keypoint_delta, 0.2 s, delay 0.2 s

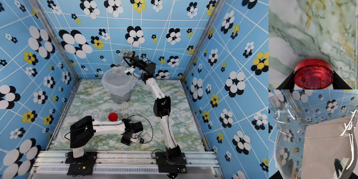R -60 432 642, -87 -48 13, 1 -28 -96, 74. L -45 872 233, -1 100 0, -33 0 -95, 62. Camera 887, 0 78 63, 100 0 0

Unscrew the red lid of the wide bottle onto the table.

R501511507503500492501501531 L500500500505500513495500487
